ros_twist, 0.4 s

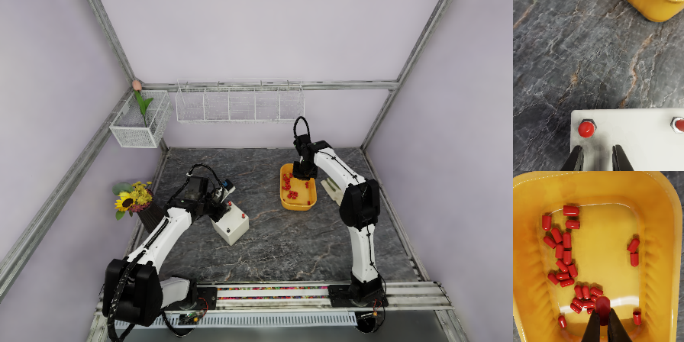R 459 -153 102, 22 1 -98, -18 -98 -5, 8. L 296 178 131, 41 -48 -78, -73 -69 4, 21. Camera -124 60 877, 63 -1 -78, -2 -100 0

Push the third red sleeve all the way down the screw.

right_twist: {linear: {x: -0.077, y: 0.052, z: 0.032}, angular: {x: 0.47, y: -0.31, z: 0.42}}
right_gripper: {position: 0.004}
left_twist: {linear: {x: -0.025, y: -0.084, z: 0.077}, angular: {x: -0.21, y: -0.08, z: -0.53}}
left_gripper: {position: 0.022}
